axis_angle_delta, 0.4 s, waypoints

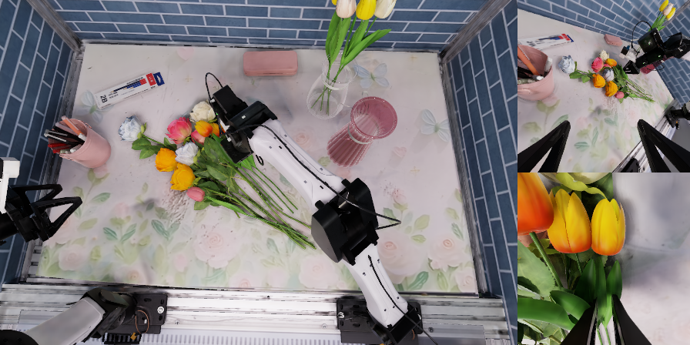R 410 40 26, 15 12 -98, 63 -78 0, 18. L 236 380 196, 59 -59 -54, -35 -80 49, 92. Camera 146 -9 747, 26 0 -96, 3 -100 1

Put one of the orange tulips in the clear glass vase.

right position: 0.0 0.1 -1.2; rotation: -0.59 0.48 -0.65 0.8; gripper: 1.8
left position: 0.0 0.0 0.0
